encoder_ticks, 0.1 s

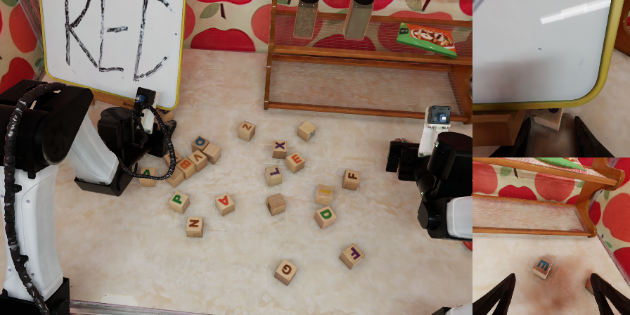R joints -2 90 23 42 9 -6, 390 -340 88, 90 -18 -39, -13 -98 16, 95. L joints -7 125 42 61 9 4, 474 218 11, 89 -26 -37, -29 -96 0, 50. Camera -119 4 712, 58 4 -81, 7 -100 1
2026,3067,2312,2529,2146,1985,95,1968,3468,2521,2746,2147,2090,50

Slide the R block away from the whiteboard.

2026,3067,2312,2529,2146,1985,95,1965,3467,2536,2723,2146,2090,50
